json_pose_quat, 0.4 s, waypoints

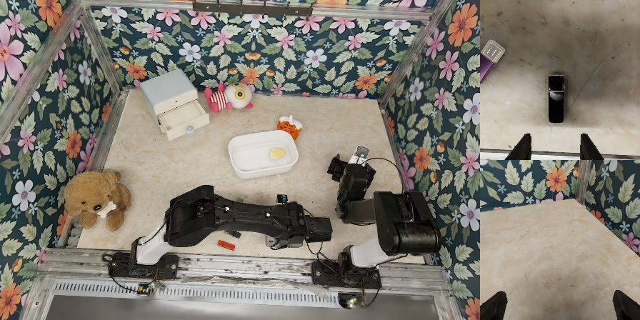R 354 -353 98, 90 -32 -31, -34 -94 1, 92. L 96 -101 53, 25 1 -97, 3 -100 -1, 43. Camera -197 30 944, 54 0 -84, 4 -100 2
{"right": {"position": [0.354, -0.353, 0.098], "rotation": [0.104, 0.796, -0.135, 0.580], "gripper": 0.092}, "left": {"position": [0.096, -0.101, 0.053], "rotation": [0.005, -0.992, -0.014, -0.128], "gripper": 0.043}}

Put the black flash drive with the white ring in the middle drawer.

{"left": {"position": [0.111, -0.100, 0.029], "rotation": [0.008, -0.991, -0.007, -0.130], "gripper": 0.042}}
